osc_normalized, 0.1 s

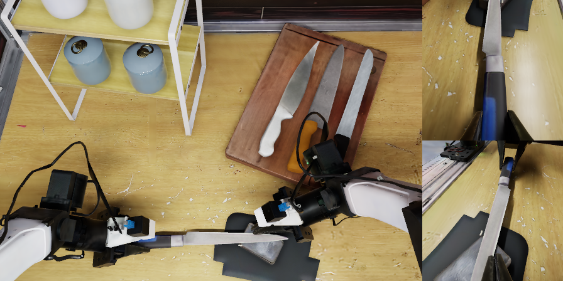R 206 -61 43, -24 83 -49, 96 29 3, 0. L 178 165 37, 5 -72 -69, -100 -7 -1, 26. Camera -3 -5 855, 44 5 -90, 3 -100 -4

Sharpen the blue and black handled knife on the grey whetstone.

[0.000, 0.000, 0.000, 0.000, 0.000, 0.000, 1.00, -0.003, 0.004, 0.001, 0.000, 0.000, 0.000, 1.00]
